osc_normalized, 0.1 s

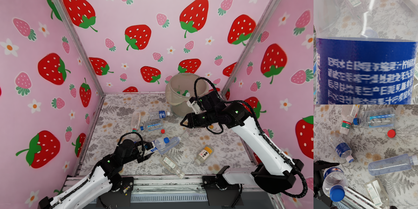R 217 -87 324, 26 55 -79, 27 -83 -49, 51. L 158 104 153, 46 -74 -49, -89 -38 -26, 56. Camera -118 62 883, 64 0 -77, -1 -100 -1

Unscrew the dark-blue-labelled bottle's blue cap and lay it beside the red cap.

[-0.065, 0.021, -0.002, 0.019, 0.023, 0.045, -0.10, -0.003, -0.002, 0.004, -0.002, 0.000, -0.004, -0.11]
